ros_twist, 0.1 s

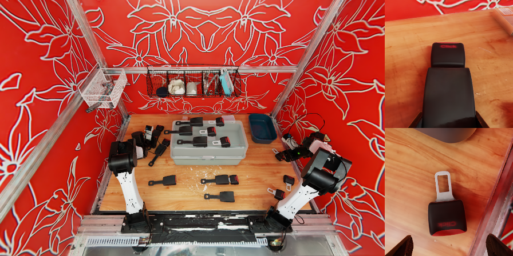R 354 -504 63, 40 12 -91, 37 -93 4, 73. L 521 331 23, 85 -26 -46, -29 -96 1, 49. Camera -129 66 887, 65 0 -76, 0 -100 0

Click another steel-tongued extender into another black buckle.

right_twist: {linear: {x: 0.000, y: 0.000, z: 0.000}, angular: {x: 0.00, y: 0.00, z: 0.00}}
right_gripper: {position: 0.074}
left_twist: {linear: {x: 0.000, y: 0.000, z: 0.000}, angular: {x: -0.03, y: 0.00, z: 0.00}}
left_gripper: {position: 0.066}
